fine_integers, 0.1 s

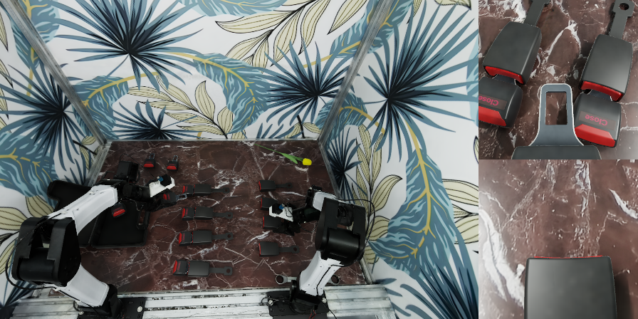R 270 -266 31, 7 71 -70, 99 -11 -1, 65. L 350 154 108, 20 -70 -69, -96 -28 0, 53. Camera -74 -72 894, 61 -6 -79, -4 -100 4
27043,-26588,3146,-18636,-16618,-7668,6540,35047,15407,10788,20136,-15063,8653,5297

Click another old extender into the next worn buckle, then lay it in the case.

27090,-27529,5913,-18722,-16815,-7755,6622,34787,18327,11061,20223,-14815,8416,1206
